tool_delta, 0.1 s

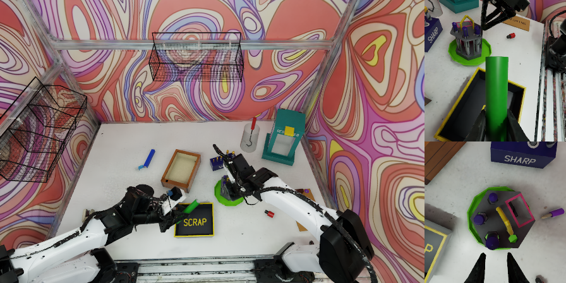R 88 756 388, -16 90 39, 90 -3 43, 26. L -96 740 287, 82 52 25, 38 -15 -91, 20. Camera 874, 0 77 64, 100 0 0

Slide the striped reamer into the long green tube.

R533487491500510507499 L500500500500500500480
